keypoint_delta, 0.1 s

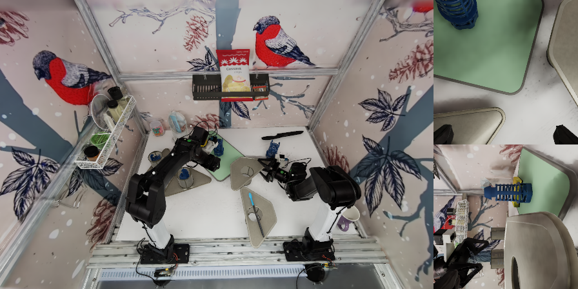R 207 766 503, -81 9 58, 10 100 -2, 76. L -47 725 492, 35 90 27, 81 -15 -56, 88. Camera 880, -2 76 65, 100 2 0

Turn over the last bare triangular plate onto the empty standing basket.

R490513507496502496497511487 L500500500504499497496501502
